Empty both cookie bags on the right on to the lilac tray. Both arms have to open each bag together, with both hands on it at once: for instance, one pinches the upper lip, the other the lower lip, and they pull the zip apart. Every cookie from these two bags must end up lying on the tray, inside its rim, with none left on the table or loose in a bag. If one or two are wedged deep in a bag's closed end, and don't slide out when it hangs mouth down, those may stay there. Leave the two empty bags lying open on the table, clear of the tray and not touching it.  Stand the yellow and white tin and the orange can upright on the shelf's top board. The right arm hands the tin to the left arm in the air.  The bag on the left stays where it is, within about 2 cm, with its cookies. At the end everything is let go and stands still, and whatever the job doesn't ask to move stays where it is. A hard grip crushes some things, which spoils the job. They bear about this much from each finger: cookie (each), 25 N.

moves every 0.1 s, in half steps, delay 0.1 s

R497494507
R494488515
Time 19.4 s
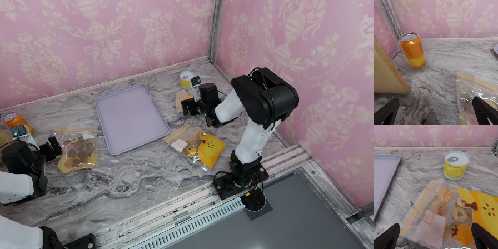C552 R507660412463547580591501541095 L365654353450531581586507550095

R489478536498504499500
R483468556498506499500
R480468583492514499500
R485478596485524496500
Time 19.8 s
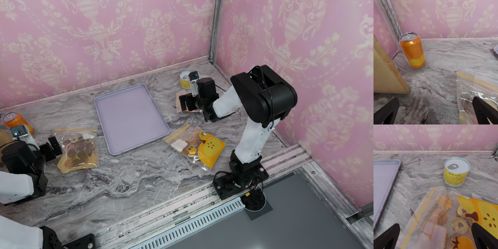C552 R504656418463547581591501541095 L365654353450531581586507550095

R494494606477534492500
R504508608471542492500
R513522591469544491500
R520530574469544491500
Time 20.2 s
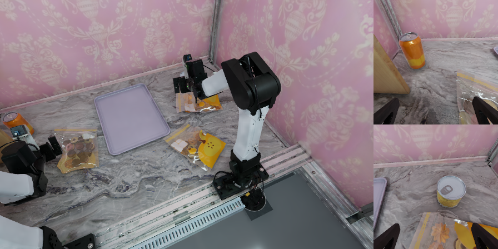C552 R500651437475552581596502529095 L365654353450531581586507550095

R522530544475536492500
R522528529480528491500
R519522511485520494500
R515514504491514496500
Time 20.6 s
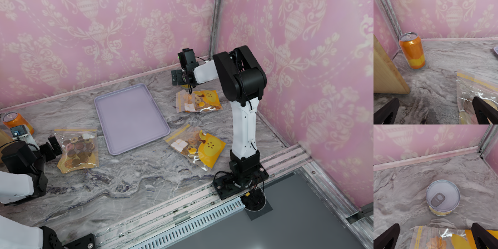C552 R501654446488561578599500515095 L365654353450531581586507550095

R512506503496510498500
R509502504498508499500
R506500507500506500500
R506498507500506500500
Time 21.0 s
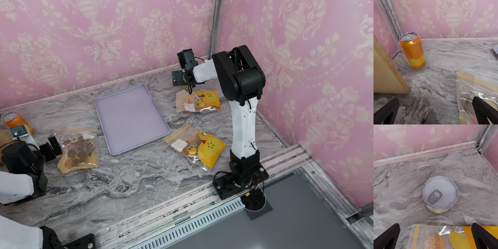C552 R502655445491564577599500512095 L365654353450531581586507550095

R504498506
R502498505
hold
hold
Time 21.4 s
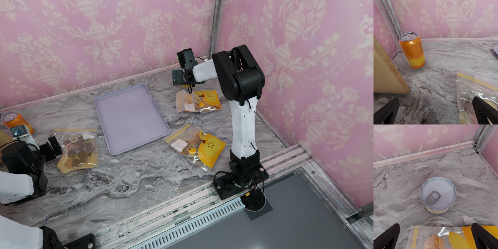C552 R503655446493564577599500510095 L365654353450531581586507550095

hold
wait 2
R501504509
R500512515
R500526535
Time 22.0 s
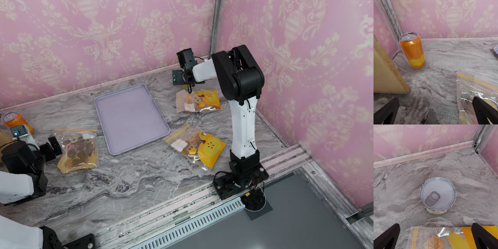C552 R502656447493564577600499510095 L365654353450531581586507550095

R502536551
R501524544
R497520542
R491512537506494502500
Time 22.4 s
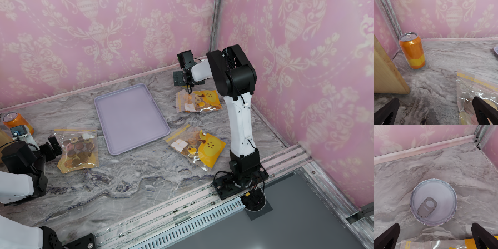C552 R504663452496566575600498507095 L365654353450531581586507550095

R488510543507494503500
R489510535506494502500
R493510527504494502500
R492504525506492502500
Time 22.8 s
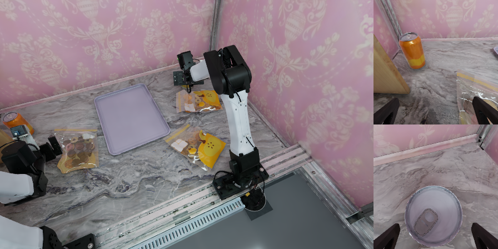C552 R503666457496565576600499507095 L365654353450531581586507550095

R492502525506492502500
R492504523504494502500
R492504523504494502500
R493502517504494502500
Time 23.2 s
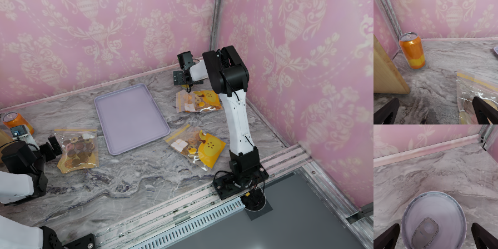C552 R503667460495565576600499507095 L365654353450531581586507550095

R494504513504494502500
R496504515504494500500
R494500515504492500500
R495498511504494502500
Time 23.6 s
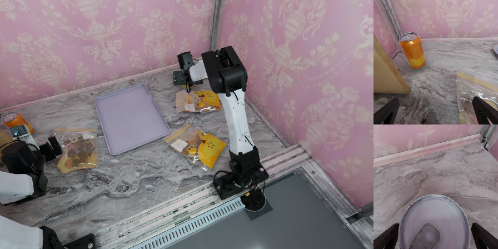C552 R503669462495565576600499507095 L365654353450531581586507550095

R494494508504494502500
R494494508504494502500
R495494507504494502500
R495496507504494502500
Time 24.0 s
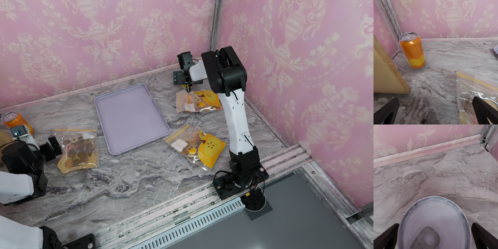C552 R503669462495565576600499507095 L365654353450531581586507550095

R496498505502494501464
R497500503502496501464
R497502501500498500482
R498502499500498500487
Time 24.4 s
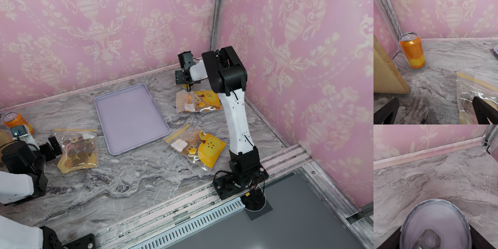C552 R502668463493564577600500509074 L365654353450531581586507550095

R498502499500500500487
R498502499500500500487
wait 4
R500492500 L503494499
R500484500 L506486501
R500462500 L515472500
R500438500 L522454501502502501500
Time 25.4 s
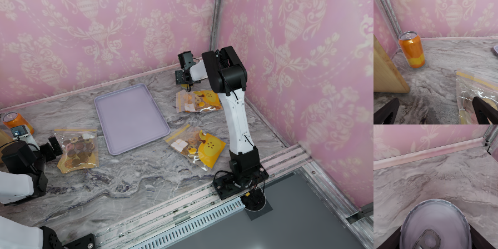C552 R502668463493564577600500510074 L365654353451532581586507550095

R495410491500496500490 L530444502502508501500
R491380485504492502490 L536446502500512500500
R479362467507480503490 L549454508496522498500
R470346459513470506490 L561462511494532498500
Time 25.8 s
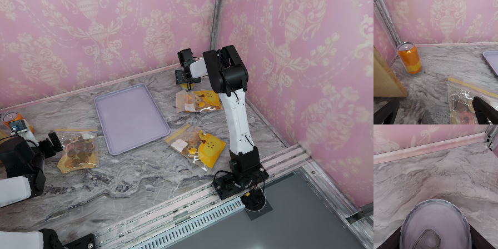C552 R502666461493569572599498512074 L370645353454529584588507546095

R454354439515454506490 L571476513493542497500
R441384414513442506490 L578484516493552497500
R430418394507432503490 L584490518493558497500
R422434384506426502490 L587488520496562498500
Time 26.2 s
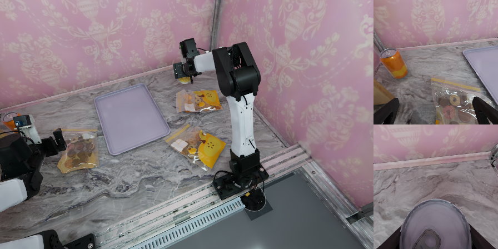C552 R498652452477566571595500531074 L379642354470532590595506529095

R417434384507422505490 L589484521498564499500
R418426382510420507490 L592480520500566500500
R418420382511420509490 L592476520503566499500
R418420378511420509490 L591480517501568498500
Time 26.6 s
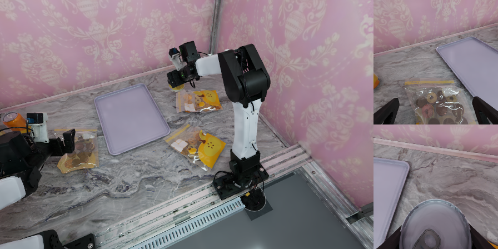C552 R487650436454569557579501562074 L391641356498535594600505500095

R419424374511418511490 L591486515499568497500
R422432368509418510490 L592490513499568497500
R426436364507418509490 L594488510499568497500
R427438360505418509490 L595488508499568497500
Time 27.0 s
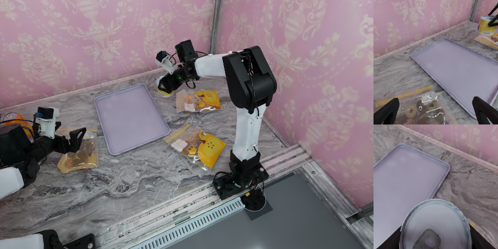C552 R476644420435567537551502586074 L403640359526535590596503471095

R431436357503416508490 L593488505499568497500
R431428362504418511490 L592490503499566497500
R430418363505418513490 L591492500499566497500
R433424362503418514490 L590492497497566497500
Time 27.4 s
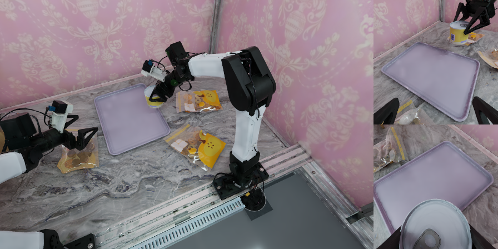C552 R466642402427567510516503599074 L415638362552536577582503443095

R438436360500418511490 L584492497498562495500
R444450363496420509490 L577494494498558495500
R456462374493430506490 L566496487496550494500
R469464384489438504490 L556496487496544494500
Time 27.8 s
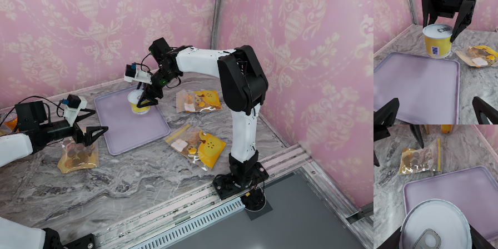C552 R454635386426566484478499598074 L427637365572536560563502423095

R483464408489454504490 L543496486496534494500
R493462425489464506490 L532496486496526494500
R502466444489476506490 L522498483496518494500
R504468456489484506490 L516498487498514495500
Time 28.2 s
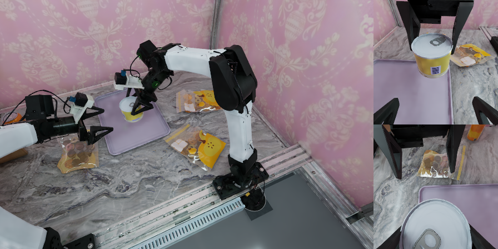C552 R450634377432566469458499591074 L432637364579536549552501414095

R503468462489488506490 L513496490498510495500
R502468466488490508490 L511494494498508495500
R502466466490492509490 L511494496498508495500
R501466468490492509490 L511492496500508496500
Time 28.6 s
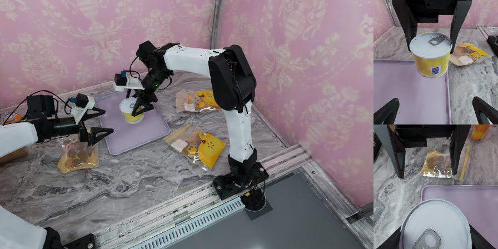C552 R450635376433567467456500590074 L432638363580537547550501413095

R500468470491494507490 L509494495500506496500
R501470477493494506490 L507498494
R502474486498498506490 L503500497
R502478494
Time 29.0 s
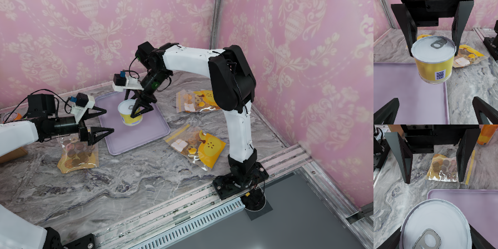C552 R450633372433564462454504588074 L433637363582535544547500412095

R503484499
R503492499
hold
R501504503
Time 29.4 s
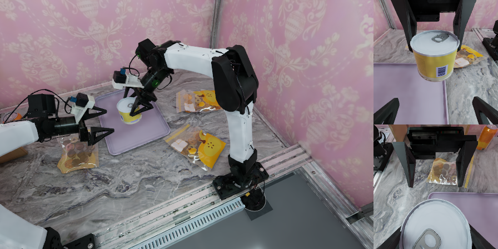C552 R450630372432562462453502588074 L434637363583535544547500412095

R501506503
R501506503
R501506503
R501506503
R501506503
R501506503
R501506503
R501506503
R499506502
R499504502
R499504502
R499504502
L507502505
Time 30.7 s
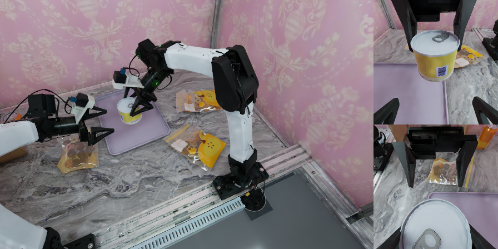C552 R450630371432562462453502588074 L434637363583535544547500412095

L516502509
L535504519
L548506529
L535506526
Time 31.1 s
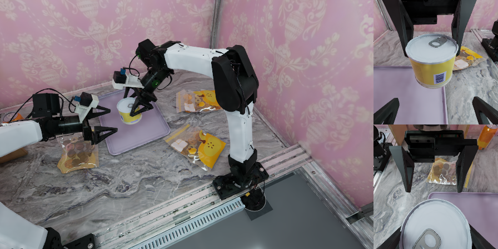C552 R450630372432562462453502588074 L438637364584534542545500411095

L529504530499494502500
L523500532501492503500
L525500533501492503500
L524494530502494501500
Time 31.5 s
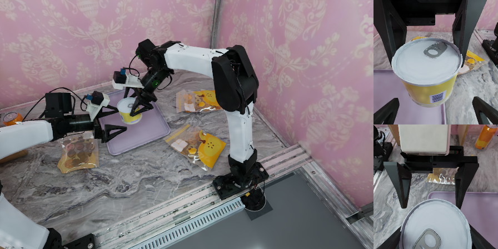C552 R450630372432563463454502589074 L445639366584535541545498411095

L517488531504494502500
L511486531506492502500
L510486528506494502500
L511488524506494502500
